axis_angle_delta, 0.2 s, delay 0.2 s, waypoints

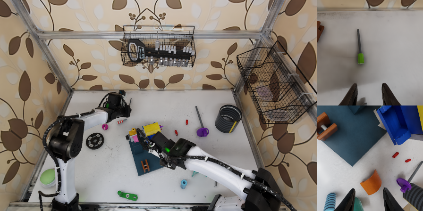R 220 -106 148, 46 5 -89, 85 -31 42, 41. L 529 136 61, 65 -22 -73, -18 -97 14, 34. Camera -112 -78 901, 63 3 -78, 2 -100 -2

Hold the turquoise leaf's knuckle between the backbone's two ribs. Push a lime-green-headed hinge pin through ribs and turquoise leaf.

right position: -2.9 -3.1 -1.5; rotation: -0.75 0.16 0.65 23.0; gripper: 3.0
left position: 2.6 0.6 -2.0; rotation: 0.49 -0.60 0.63 13.0; gripper: 3.4
